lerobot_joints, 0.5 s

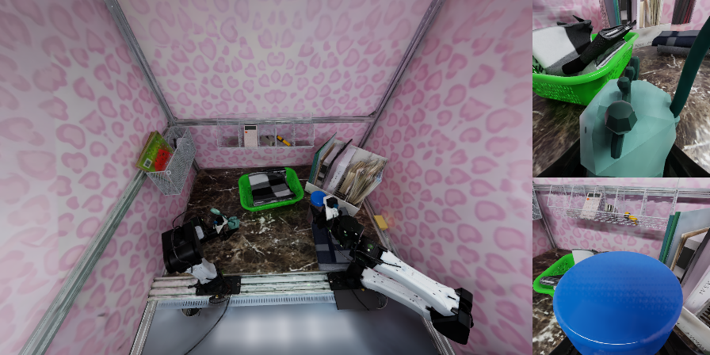R joints 46 37 31 -5 26 4, 251 -156 264, 93 32 -18, 33 -95 2, 56. L joints 26 94 28 -11 79 81, 266 247 74, 46 -87 -19, -89 -46 -7, 62. Camera -108 66 898, 64 0 -77, -3 -100 -2
{"right_j1.pos": 45.6, "right_j2.pos": 37.2, "right_j3.pos": 30.9, "right_j4.pos": -4.9, "right_j5.pos": 26.4, "right_j6.pos": 3.7, "right_grip.pos": 61, "left_j1.pos": 25.6, "left_j2.pos": 93.7, "left_j3.pos": 27.8, "left_j4.pos": -11.5, "left_j5.pos": 78.7, "left_j6.pos": 81.5, "left_grip.pos": 67}

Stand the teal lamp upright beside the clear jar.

{"right_j1.pos": 58.4, "right_j2.pos": 42.5, "right_j3.pos": 30.1, "right_j4.pos": 2.0, "right_j5.pos": 28.6, "right_j6.pos": 4.2, "right_grip.pos": 54, "left_j1.pos": 15.5, "left_j2.pos": 89.3, "left_j3.pos": 19.0, "left_j4.pos": -5.2, "left_j5.pos": 80.5, "left_j6.pos": 74.4, "left_grip.pos": 59}
